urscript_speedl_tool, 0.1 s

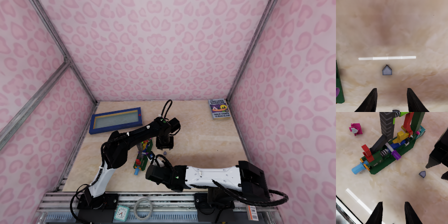R -72 757 254, -39 74 55, 77 -7 64, 31. L -29 821 388, 4 100 -6, 100 -4 0, 43. Camera 884, -1 77 64, 100 2 0

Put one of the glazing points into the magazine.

speedl(in_tool([0.000, 0.000, 0.000, 0.00, 0.00, 0.00]), a=5) # right
rq_move(168) # right
speedl(in_tool([0.004, 0.005, 0.006, 0.00, 0.00, 0.00]), a=5) # left
rq_move(142) # left
